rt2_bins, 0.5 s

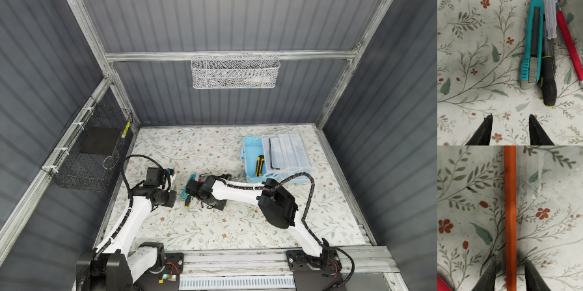R 247 65 18, 29 -16 -94, -46 -89 0, 28. L 240 278 83, 37 -10 -92, -24 -97 1, 37. Camera -122 54 884, 63 0 -77, -2 -100 -2

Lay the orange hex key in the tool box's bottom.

0 128 128 127 128 128 128 255 128 128 128 128 128 128 153
